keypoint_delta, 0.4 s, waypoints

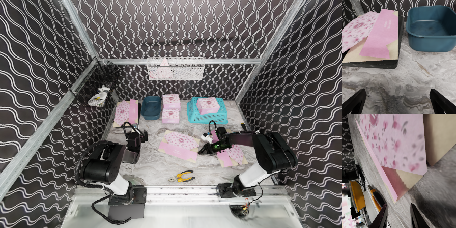R 204 769 285, -78 61 -12, 59 79 16, 31. L -241 733 427, -18 40 90, 98 10 16, 93. Camera 799, 0 78 63, 100 0 0

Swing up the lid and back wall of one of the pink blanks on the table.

R500513500503504501498496499
